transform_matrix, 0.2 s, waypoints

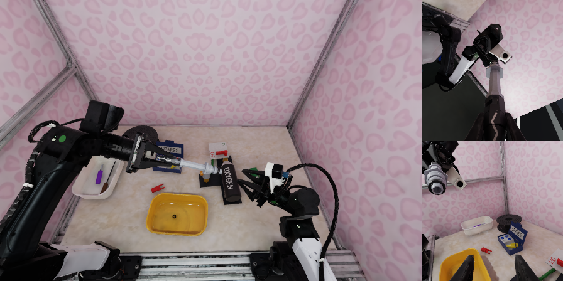R 204 -158 299, 50 86 12, 86 -49 -12, 44. L 186 70 424, -8 -95 -30, 75 -25 61, 22. Camera -105 -28 828, 66 -4 -75, -2 -100 3
right matrix: 0.042 0.864 0.501 0.204 -0.161 -0.489 0.857 -0.158 0.986 -0.117 0.119 0.299; gripper: 0.044
left matrix: 0.653 0.753 -0.082 0.186 0.175 -0.255 -0.951 0.070 -0.737 0.606 -0.298 0.424; gripper: 0.022

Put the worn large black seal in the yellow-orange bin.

right matrix: 0.093 0.975 0.202 0.160 -0.327 -0.162 0.931 -0.125 0.940 -0.153 0.304 0.355
left matrix: 0.609 0.784 -0.118 0.181 0.161 -0.268 -0.950 0.070 -0.777 0.560 -0.289 0.420; gripper: 0.000
